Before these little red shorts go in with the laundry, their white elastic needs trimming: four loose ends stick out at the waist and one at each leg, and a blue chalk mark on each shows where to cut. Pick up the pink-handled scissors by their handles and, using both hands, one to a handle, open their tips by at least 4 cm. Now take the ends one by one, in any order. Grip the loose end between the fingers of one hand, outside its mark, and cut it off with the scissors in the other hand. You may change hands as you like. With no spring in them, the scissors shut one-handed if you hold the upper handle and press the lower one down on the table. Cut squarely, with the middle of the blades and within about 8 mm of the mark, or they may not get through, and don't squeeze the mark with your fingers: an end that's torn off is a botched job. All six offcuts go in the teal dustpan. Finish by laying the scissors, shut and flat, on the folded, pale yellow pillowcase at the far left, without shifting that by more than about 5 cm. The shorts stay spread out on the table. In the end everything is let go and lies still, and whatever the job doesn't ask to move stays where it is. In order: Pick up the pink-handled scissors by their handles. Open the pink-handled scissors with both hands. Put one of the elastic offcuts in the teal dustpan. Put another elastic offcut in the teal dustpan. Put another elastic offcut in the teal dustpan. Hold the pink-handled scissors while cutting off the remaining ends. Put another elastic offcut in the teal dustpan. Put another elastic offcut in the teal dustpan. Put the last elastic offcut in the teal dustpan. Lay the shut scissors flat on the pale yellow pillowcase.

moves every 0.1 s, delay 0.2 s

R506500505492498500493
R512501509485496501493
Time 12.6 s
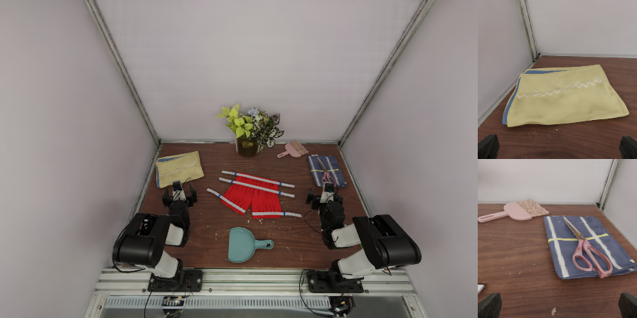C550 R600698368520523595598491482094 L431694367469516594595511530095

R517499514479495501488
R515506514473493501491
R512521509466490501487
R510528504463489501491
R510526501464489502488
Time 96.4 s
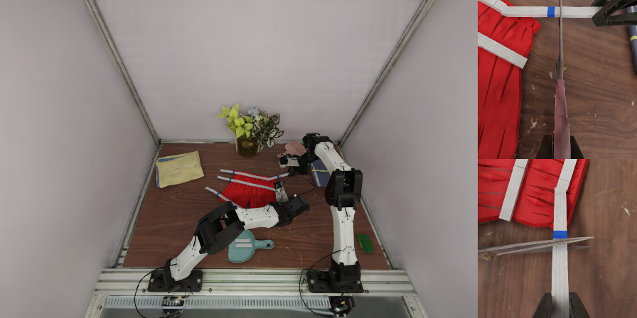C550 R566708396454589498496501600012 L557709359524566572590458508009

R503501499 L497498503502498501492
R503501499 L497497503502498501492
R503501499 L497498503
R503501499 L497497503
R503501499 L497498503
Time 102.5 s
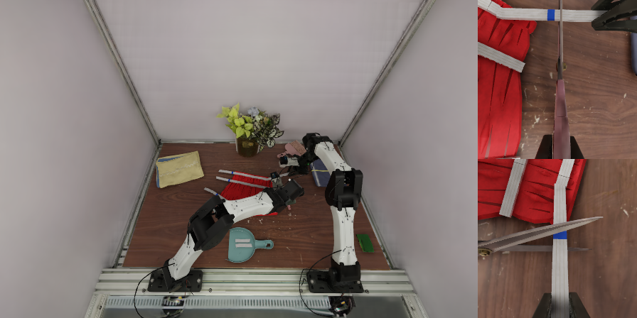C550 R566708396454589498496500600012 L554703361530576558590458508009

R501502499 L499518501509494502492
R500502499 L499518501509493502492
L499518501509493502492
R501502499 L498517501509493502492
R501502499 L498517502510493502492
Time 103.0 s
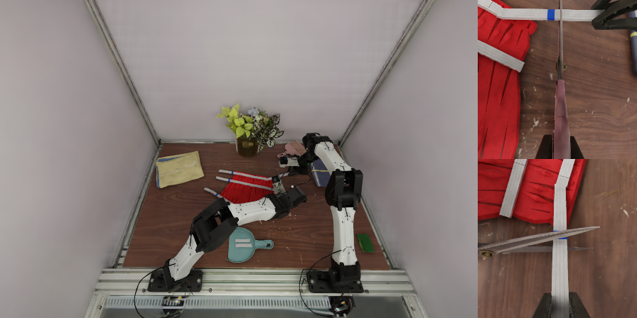C550 R566708396454589498496500600012 L556705361527571565591458508009

R501502499 L498517502510493502492
L496515502508494502492
L495512503506495502492
L494510503504496502492
L494509503504496502492
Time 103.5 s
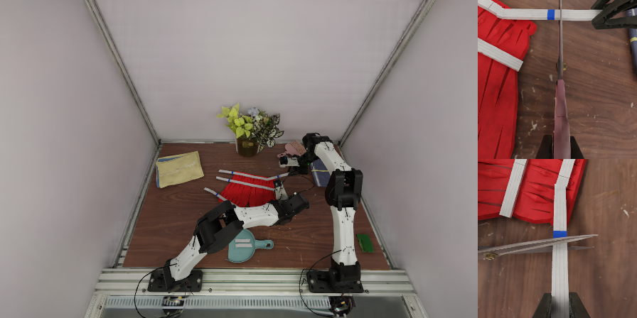C550 R566708396454589498496500600012 L557708360524567571591458508009

L494509503504496502492
L494509503504496502492
L494508503503496502492
L494506503502497502492
L494507502
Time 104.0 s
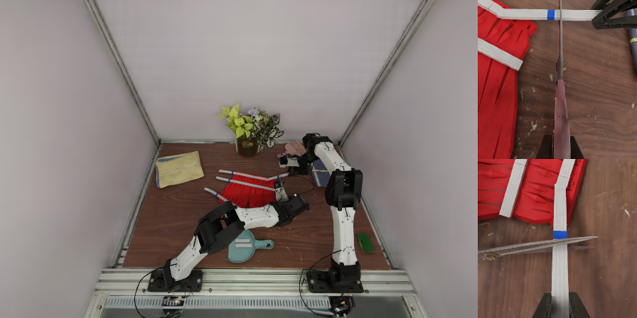C550 R566708396455589498496501600012 L557708360523564573590458508009

R499498501 L496511497497500502492
R499498501 L496514494495502503492
R499498501 L495515493495502504492
R500498502 L496514494495502504492
R500498502 L497512494495502503492
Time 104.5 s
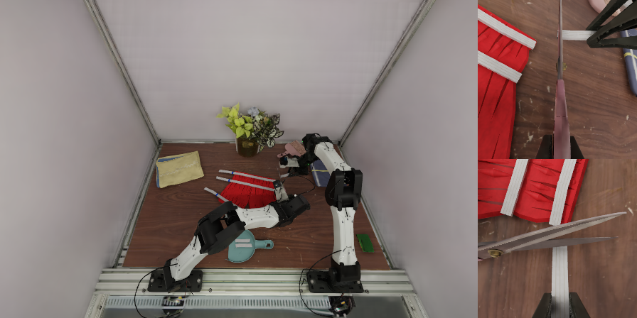C550 R567709396455589497496501600012 L557707362522561577589456509009

R499498502 L498509495496502502492
R499498502 L499506496497502501492
R499498502 L500503497
R500499502
hold
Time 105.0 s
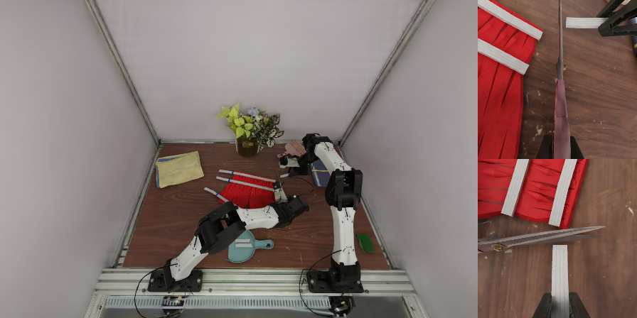C550 R567708396455589497496501600012 L556710360521564574591459509009

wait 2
L500498501
L500498501
L501498501
L501497501
L501498501
L496484504497501500492
L492471508493503499492
L492469509493503499492
L491451514493503497492
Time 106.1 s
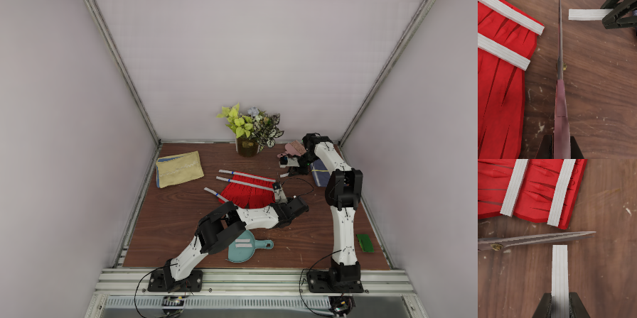C550 R566708396455589497496501600012 L555712360521568570592462509009

L492439514493504495492
L496444510495504494492
R496491495 L488445506495505495492
R492483489 L480449502493506496492
R485484477500501501500 L474454497493507497492
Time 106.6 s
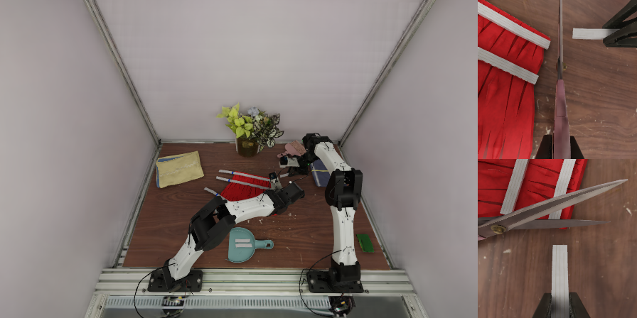C550 R566708396455589497496501600012 L550701364524574563592461511009

R478484466 L470456495494506496492
R472480463503502502500 L469461491495506496492
R478477482507502502500 L479472491496505497492
R479480485507503503500 L478477489496506498492
R479486482506503503500 L473479487497506497492
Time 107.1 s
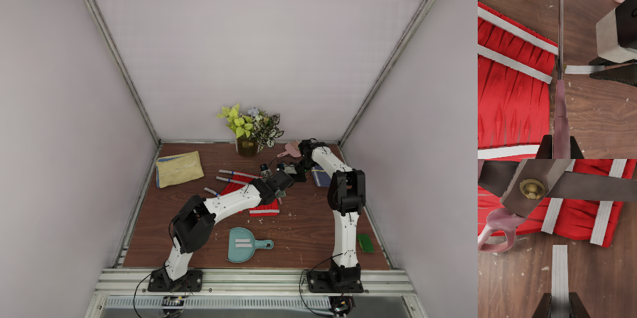C550 R559708382455589491494507600012 L539689362528579554592461510009

R477490470504504503500 L464478484496506497492
R482487480505503502500 L473475490499504496492
R478483482506503503500 L477470492499504495492
R478484481507504503500 L476473489499505495492
R476488470505504503500 L467477485497506497492
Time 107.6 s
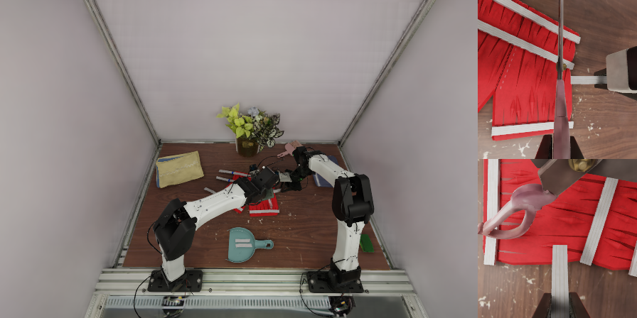C550 R551708372453588493494505600012 L528686357531582548592461508009

R481487479505503503500 L473480489498504497492
R479487482505503503500 L475477489498505497492
R478489480505504504500 L474479487498506496492
R477491470504504503500 L466480483496506497492
R481489478504504503500 L474481487498505497492
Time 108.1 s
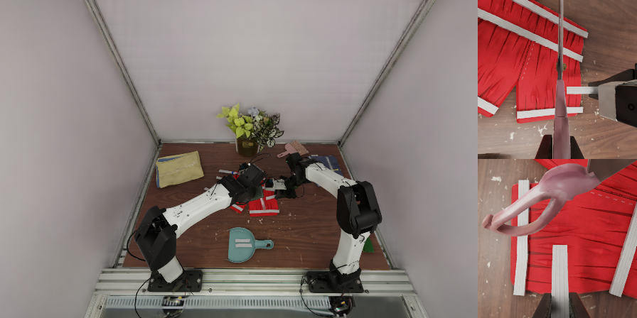C550 R544707361452588494495504600012 L517682353533584542592461506009

R479487481505504504500 L475479487498505497492
R479489479505505504500 L474481485497507497492
R477491471504504503500 L466482482496507497492
R481490479504504503500 L474484485497505497492
R481489482505504503500 L487487489499505497492
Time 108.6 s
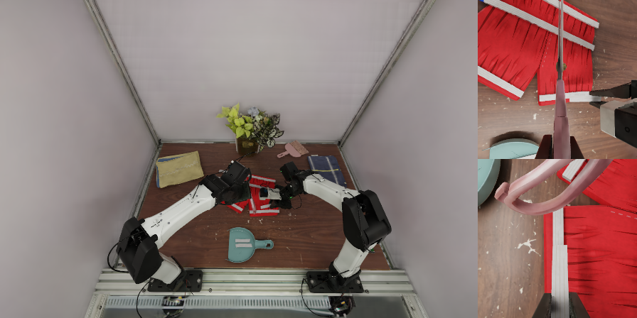C550 R536707347451587493495505600012 L504677349535586537592461504009

R481492480505505503500 L499491492500505497492
R478493473504505503500 L502494496500503498492
R482492480504505502500 L501493498501502498492
R482491483505506503500 L501493499501501497492
R481492482505507503500 L502492499501501497492
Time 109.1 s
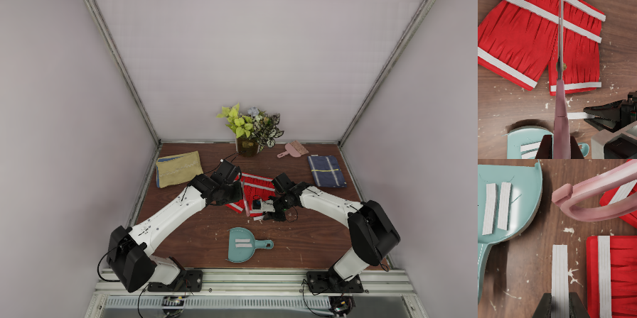C550 R527707333449586491493506600012 L500676346536587534592461503009

R479493475505506503500 L501493500
R482492483505505503500 L500494501
R482492485506506503500 L500496502
R481492484506507504500 L500497502
R478493476505507504500 L501498501
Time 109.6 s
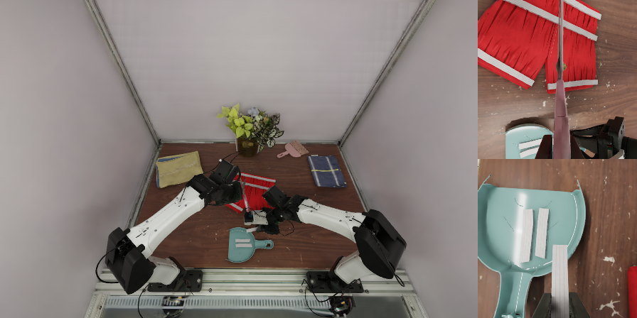C550 R520707323448585492494506600012 L500674346538586534591459501009

R482491484505506504500 L501498501
R481493487505507505500 L501498501
R480495486505508505500 L501498501
R481496485505507505500 L501498501
R483502489505506505500 L501498501
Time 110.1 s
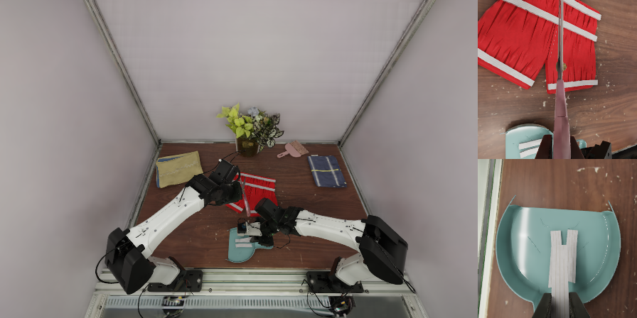C550 R513708312448585493495506600012 L500674346538586534591459501009

R487505499506507506500 L501498501
R490508504506507505500 L501498501
R492510507505506505500 L501498501
R492509507505505504500 L501498501
R494508509504505504500 L501498501
